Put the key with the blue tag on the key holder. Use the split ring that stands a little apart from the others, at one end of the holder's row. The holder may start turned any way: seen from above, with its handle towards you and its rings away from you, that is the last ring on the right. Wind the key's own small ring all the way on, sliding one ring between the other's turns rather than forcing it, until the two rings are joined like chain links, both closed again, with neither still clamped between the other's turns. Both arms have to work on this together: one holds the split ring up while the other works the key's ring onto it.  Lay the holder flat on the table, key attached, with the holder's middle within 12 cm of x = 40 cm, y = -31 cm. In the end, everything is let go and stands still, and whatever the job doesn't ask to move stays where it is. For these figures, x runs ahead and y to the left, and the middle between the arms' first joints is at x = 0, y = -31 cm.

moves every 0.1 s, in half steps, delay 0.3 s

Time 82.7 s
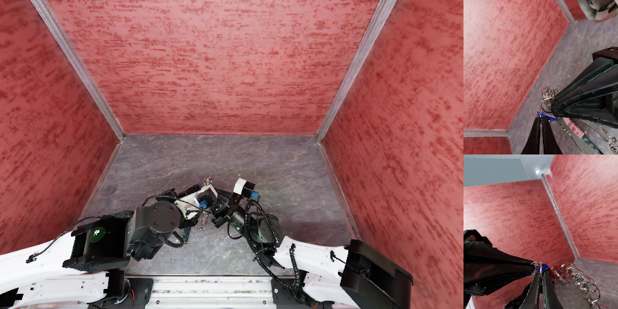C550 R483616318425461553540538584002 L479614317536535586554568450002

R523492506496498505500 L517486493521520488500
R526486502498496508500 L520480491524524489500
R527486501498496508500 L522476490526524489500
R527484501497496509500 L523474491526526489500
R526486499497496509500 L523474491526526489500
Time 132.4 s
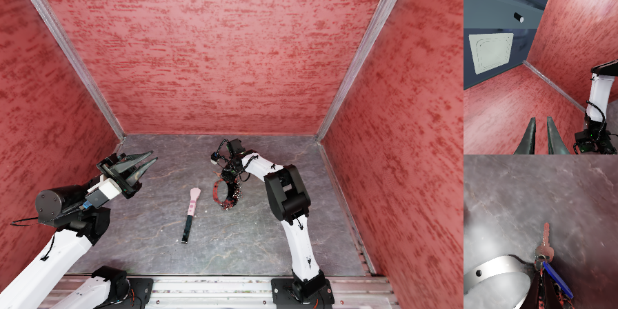C550 R491696379457588521549504587002 L458583318585459532552574456012

R491496523505506497500
R498496518505506497500
R500496514505506497500
R500496514505504497500
R500496514505504497500
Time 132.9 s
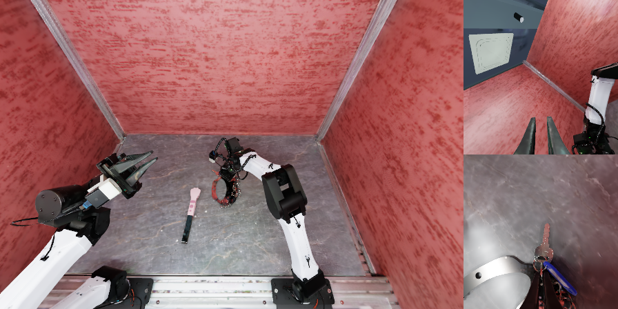C550 R489696381457588521549503587002 L458583318585459532552574456012

R500496514505504497500
R500496510
R500496507
R499496506
R499496503
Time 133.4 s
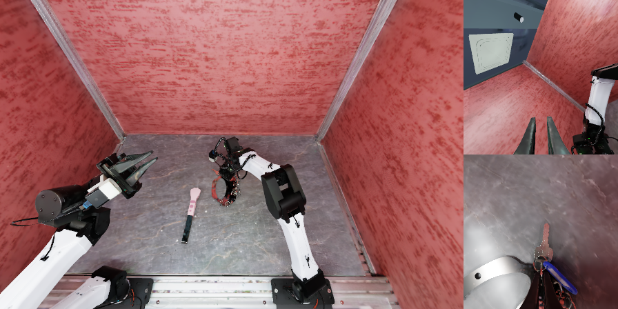C550 R489696382458588523550502586002 L458583318585459532552574456012

R499496503
R498496501
R498496501
R498496501
hold
R498496501
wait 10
R500498500500500500511
R500498500500500500511
R500498500500500500508
hold
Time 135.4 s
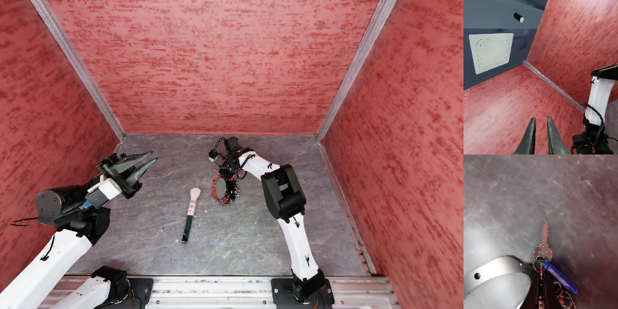C550 R489696383459588524551500586005 L458583318585459532552574456012

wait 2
R502494499
R503490498
R510472493
R516456489
R528424481
R535394476
R547374473
R558374468
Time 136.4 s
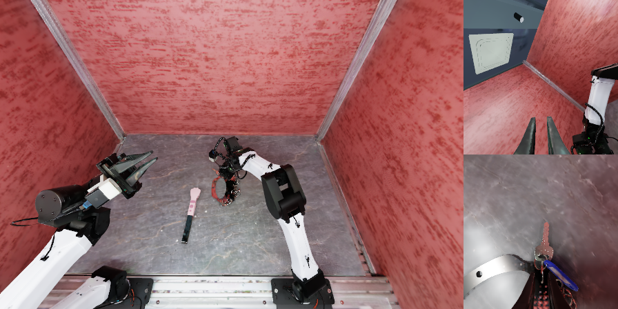C550 R490694381460589523551501586013 L458583318585459532552574456012

R544416472
R529454475
R515488480493498497500
R510500483493498497500
R509498489
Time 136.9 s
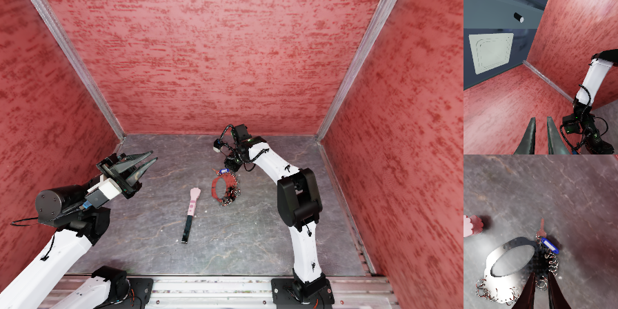C550 R496674379458587527552499586013 L458583318585459532552574456012

R509496492
R508496494
R506494498
R504494499
R503494501
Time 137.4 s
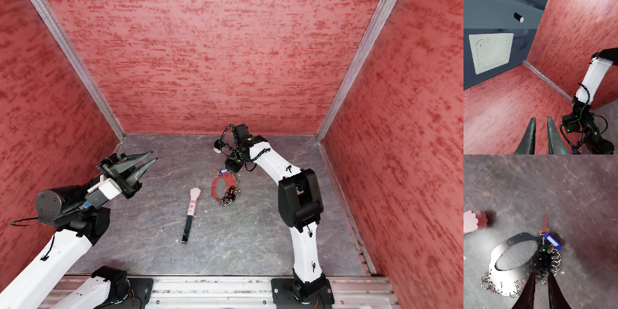C550 R497675377459588523551501586013 L458583318585459532552574456012

R500492500
R500494500
hold
hold
hold
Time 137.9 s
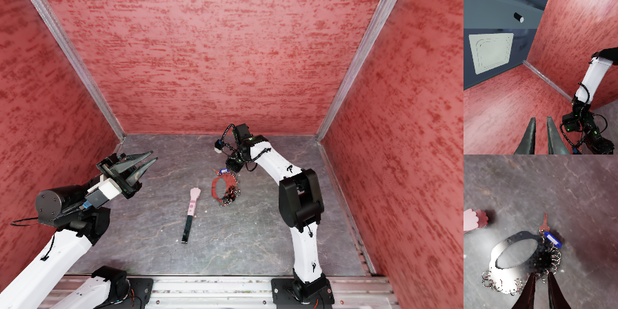C550 R497674377459588523551501586013 L458583318585459532552574456012

hold
hold
hold
hold
hold
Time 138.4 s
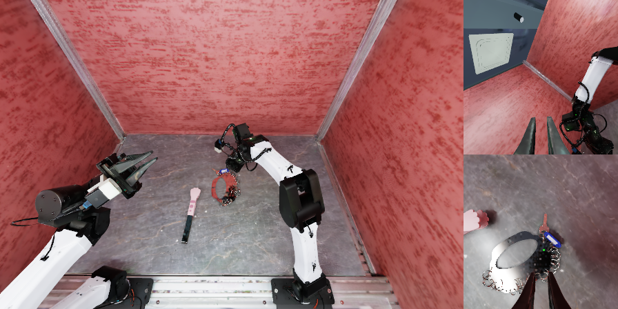C550 R497673377459588524551501586013 L458583318585459532552574456012

hold
hold
hold
hold
hold
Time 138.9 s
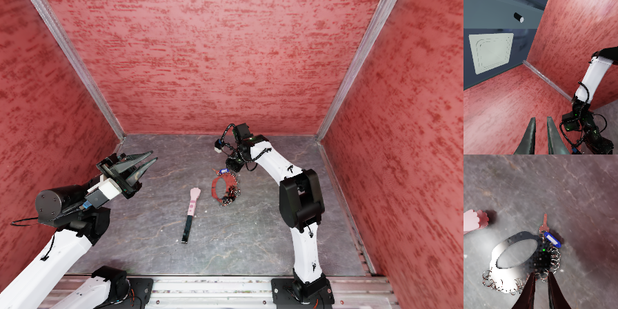C550 R497673377459588524551501586013 L458583318585459532552574456012

hold
hold
hold
hold
hold
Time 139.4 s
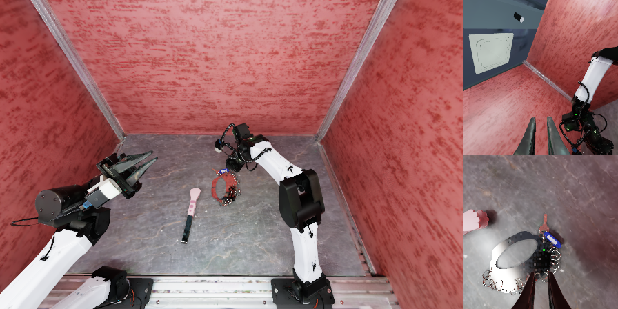C550 R497673377459588524551501586013 L458583318585459532552574456012

done
